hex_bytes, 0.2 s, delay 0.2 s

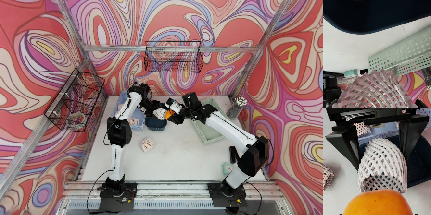R 59 641 471, -63 67 39, 46 -8 88, 63. L -14 700 520, 66 74 -10, 37 -20 91, 69. Camera 882, 0 77 64, 100 0 0

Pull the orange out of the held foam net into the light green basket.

8108007C87D77FD9315D67E68048058117E98094D1
